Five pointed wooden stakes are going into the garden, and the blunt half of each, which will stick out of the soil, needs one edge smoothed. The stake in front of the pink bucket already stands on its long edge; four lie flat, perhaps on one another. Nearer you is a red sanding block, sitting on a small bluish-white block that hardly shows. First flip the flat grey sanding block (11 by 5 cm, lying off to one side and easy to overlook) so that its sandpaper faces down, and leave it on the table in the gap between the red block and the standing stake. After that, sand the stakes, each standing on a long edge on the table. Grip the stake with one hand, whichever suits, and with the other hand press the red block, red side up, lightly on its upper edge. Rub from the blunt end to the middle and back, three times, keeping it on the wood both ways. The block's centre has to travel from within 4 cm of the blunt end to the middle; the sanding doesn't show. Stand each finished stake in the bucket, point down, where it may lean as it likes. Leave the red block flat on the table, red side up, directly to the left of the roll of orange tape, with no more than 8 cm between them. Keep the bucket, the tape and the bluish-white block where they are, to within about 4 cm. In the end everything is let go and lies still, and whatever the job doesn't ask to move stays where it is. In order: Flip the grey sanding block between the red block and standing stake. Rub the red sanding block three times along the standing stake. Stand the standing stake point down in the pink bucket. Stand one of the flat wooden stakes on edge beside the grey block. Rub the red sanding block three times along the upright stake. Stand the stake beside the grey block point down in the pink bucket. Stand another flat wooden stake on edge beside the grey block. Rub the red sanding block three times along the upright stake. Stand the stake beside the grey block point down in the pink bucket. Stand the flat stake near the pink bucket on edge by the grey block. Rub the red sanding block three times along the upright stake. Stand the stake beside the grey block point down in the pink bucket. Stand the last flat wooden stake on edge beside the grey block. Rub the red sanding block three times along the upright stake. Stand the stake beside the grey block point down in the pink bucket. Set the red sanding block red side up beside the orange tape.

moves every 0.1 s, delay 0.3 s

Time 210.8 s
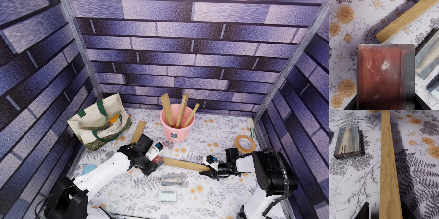C545 R552718346413546517521505598041 L484699343530592525566499425062

R493479507501501496500 L483525488503497499490
R493480508501501497500 L488521494503497499490
R488481510501502493500 L492523497502498499490
R485483511499503489500 L496524502504498498490
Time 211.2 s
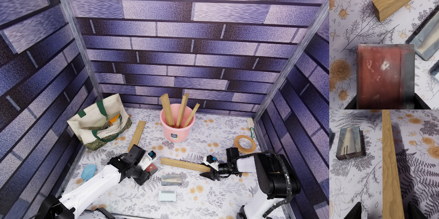C545 R552716345414548517522505597055 L476705334530591527568499427062

R476483512499503484500 L496527501502498499490
R473483515499503480500 L496526500
R470486515498504478505 L499515505501499500490
R470487514497504477505 L500512505
